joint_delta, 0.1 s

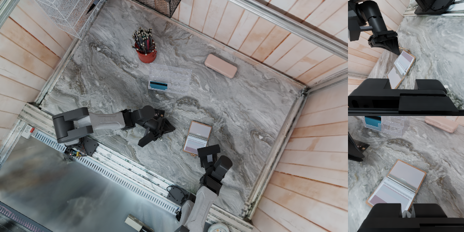R joints -6 64 21 -11 -31 -37, 238 -265 22, 56 46 -69, 64 -76 2, 0. L joints -46 109 46 30 41 77, 263 -77 46, -3 -91 -41, -57 35 -74, 13. Camera 188 -124 1182, 12 6 -99, 47 -88 0

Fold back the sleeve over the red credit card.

R499504504479502505500 L453515544457432572501
